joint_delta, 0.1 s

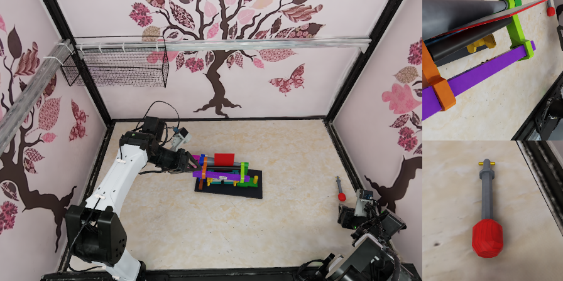R joints -54 62 11 10 -32 -27, 225 -461 54, 80 -20 -56, -23 -97 2, 62. L joints -12 92 85 -66 48 -1, 304 112 233, 5 -77 -64, -35 -61 71, 33. Camera -126 64 894, 64 -1 -77, -3 -100 0

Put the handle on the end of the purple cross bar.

R512546505550495512501 L500500500500500500501
